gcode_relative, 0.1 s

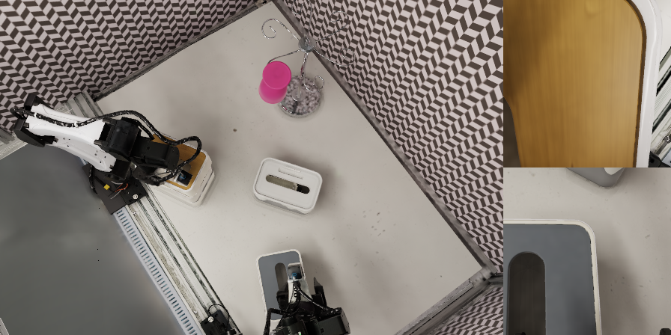R 250 -272 189, 41 48 -77, 88 -43 20, 68. L 114 169 191, 13 -19 -97, -86 -51 -2, 46. Camera 139 -219 1380, 15 22 -96, 83 -56 0

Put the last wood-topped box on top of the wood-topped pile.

T1 G91 G1 X0.0 Y0.0 Z0.0 A0.0 B0.0 C0.0 S69.6
T2 G91 G1 X0.5 Y-0.7 Z-3.7 A0.8 B0.8 C0.0 S1.1
